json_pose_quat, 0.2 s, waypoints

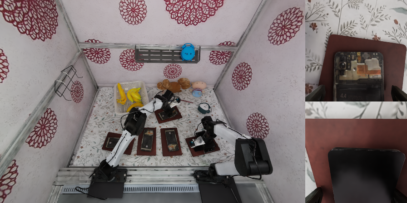R 190 -286 22, -6 1 -100, 97 25 -5, 90. L 459 -88 34, 22 -45 -87, -90 -44 0, 92. Camera -135 67 876, 64 -1 -77, 1 -100 2
{"right": {"position": [0.190, -0.286, 0.022], "rotation": [0.026, -0.611, -0.791, 0.013], "gripper": 0.090}, "left": {"position": [0.459, -0.088, 0.034], "rotation": [0.137, 0.821, -0.509, 0.218], "gripper": 0.092}}

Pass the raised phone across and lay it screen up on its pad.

{"right": {"position": [0.197, -0.282, 0.016], "rotation": [0.019, -0.610, -0.792, 0.001], "gripper": 0.092}, "left": {"position": [0.457, -0.085, 0.022], "rotation": [0.136, 0.825, -0.509, 0.203]}}
